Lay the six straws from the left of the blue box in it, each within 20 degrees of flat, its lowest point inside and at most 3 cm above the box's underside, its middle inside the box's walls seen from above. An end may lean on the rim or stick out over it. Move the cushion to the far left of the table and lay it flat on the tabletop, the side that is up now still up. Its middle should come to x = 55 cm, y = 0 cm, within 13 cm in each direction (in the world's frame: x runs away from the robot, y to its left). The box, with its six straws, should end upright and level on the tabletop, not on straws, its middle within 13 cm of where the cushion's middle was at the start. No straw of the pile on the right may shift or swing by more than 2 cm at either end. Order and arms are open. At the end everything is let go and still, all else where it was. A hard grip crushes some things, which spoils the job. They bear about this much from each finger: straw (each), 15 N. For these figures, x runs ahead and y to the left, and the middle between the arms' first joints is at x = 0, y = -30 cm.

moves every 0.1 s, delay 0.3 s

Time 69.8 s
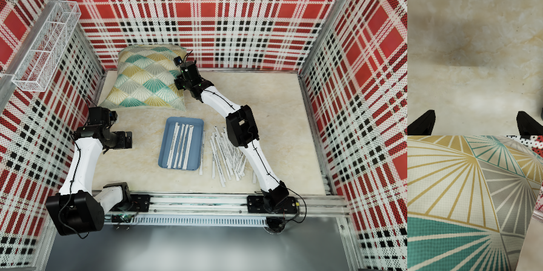C561 R472703442452549573584499555000 L415706354498593536600500506086

R493498498
R493498498
R494498498
R494499499
R496499500
R498499501
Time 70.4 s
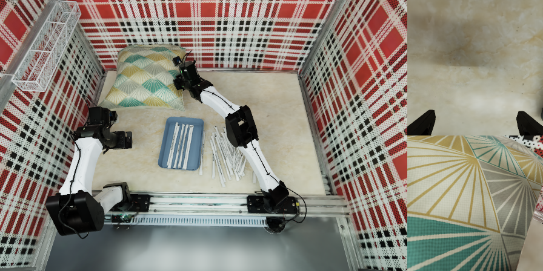C561 R471703441452549573583499555000 L415706354498593536600500506086

R500498501
hold
hold
hold
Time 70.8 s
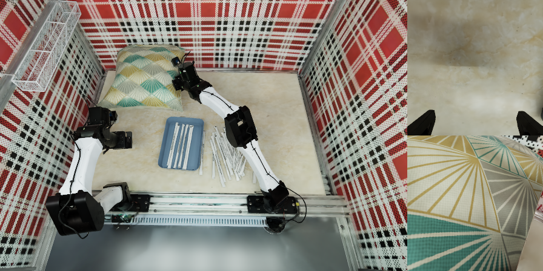C561 R470703441451548573583499556000 L415706354498593536600500506086

hold
hold
hold
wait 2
R515499496497503500500
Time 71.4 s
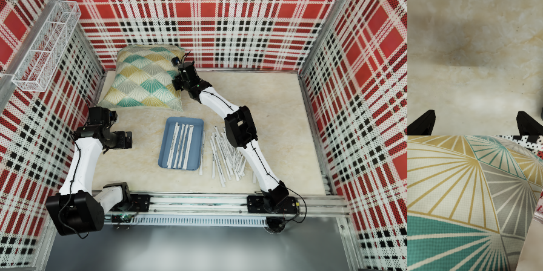C561 R470703441451547573583499556000 L415706354498593536600500506086

R530498492494505501500
R542495488492507500500
R547478486494510502536
R550462488497512504536
R549461486498513504523
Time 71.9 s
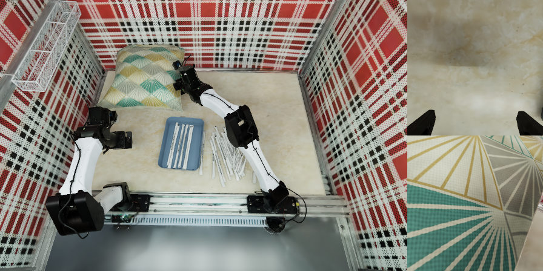C561 R473711436452555569583502556000 L415706354498593536600500506086

R544468480497513503500
R540479473495513502500
R537487470494513501500
R535488468494514500500
